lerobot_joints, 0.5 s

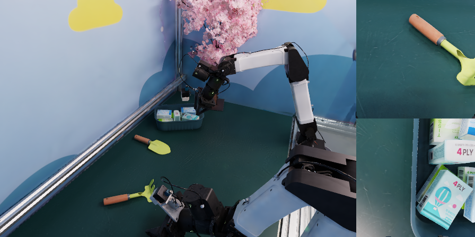R joints 16 114 100 -50 3 -24, 468 -189 129, 41 6 -91, 56 -80 20, 38. L joints 0 90 21 40 -3 -4, 376 307 59, 88 3 -47, 6 -100 4, 95. Camera 157 611 651, 38 -74 -56, -89 -46 0
{"right_j1.pos": 15.6, "right_j2.pos": 114.4, "right_j3.pos": 99.7, "right_j4.pos": -50.5, "right_j5.pos": 2.6, "right_j6.pos": -23.7, "right_grip.pos": 40, "left_j1.pos": -0.4, "left_j2.pos": 89.7, "left_j3.pos": 21.3, "left_j4.pos": 40.4, "left_j5.pos": -2.6, "left_j6.pos": -3.8, "left_grip.pos": 100}

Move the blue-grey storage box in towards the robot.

{"right_j1.pos": 17.7, "right_j2.pos": 120.2, "right_j3.pos": 104.1, "right_j4.pos": -48.0, "right_j5.pos": 4.2, "right_j6.pos": -19.7, "right_grip.pos": 38, "left_j1.pos": -0.4, "left_j2.pos": 89.7, "left_j3.pos": 21.3, "left_j4.pos": 40.4, "left_j5.pos": -2.6, "left_j6.pos": -3.8, "left_grip.pos": 100}
